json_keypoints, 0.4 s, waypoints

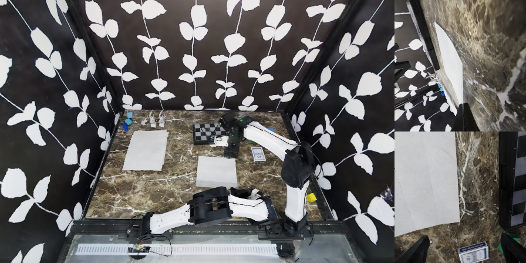R 353 -71 111, 16 4 -99, 98 -13 15, 87. L 162 -75 54, 81 29 -51, -54 5 -84, 0. Camera -134 115 885, 62 -2 -79, -2 -100 2
{"right": {"points": [334.0, -76.2, 229.6, 300.5, -64.1, 103.1, 405.5, -78.6, 119.4]}, "left": {"points": [65.0, -109.8, 114.6, 156.9, -74.9, 45.0, 167.9, -75.8, 62.1]}}

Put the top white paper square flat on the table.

{"right": {"points": [358.8, -54.2, 170.8, 291.4, -45.2, 58.2, 397.2, -59.2, 45.1]}, "left": {"points": [48.5, -96.5, 102.0, 134.1, -56.9, 24.9, 156.9, -60.1, 60.1]}}
